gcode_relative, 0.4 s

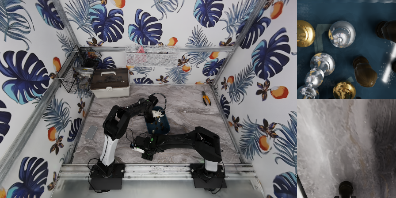R 97 69 34, 5 18 -98, 97 -25 0, 13. L 336 34 37, 5 -19 -98, -97 -23 0, 24. Camera -127 58 887, 62 0 -78, 0 -100 0

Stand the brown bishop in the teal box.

T1 G91 G1 X24.1 Y-44.3 Z51.4 A-0.5 B0.0 C-3.8 S8.5
T2 G91 G1 X-5.3 Y10.6 Z52.2 A0.3 B0.2 C3.4 S55.4
